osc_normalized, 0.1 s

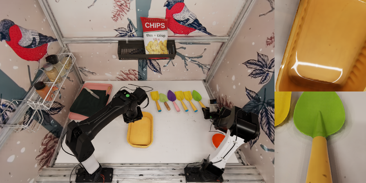R 428 -453 22, 88 12 -46, 14 -99 0, 24. L 248 83 184, 13 -8 -99, 26 -96 11, 32. Camera -130 61 874, 65 0 -76, 0 -100 -1

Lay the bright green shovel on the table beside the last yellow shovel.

[0.000, 0.000, 0.000, 0.000, 0.000, 0.000, 0.99, 0.000, 0.000, 0.000, 0.000, 0.000, 0.000, 0.25]
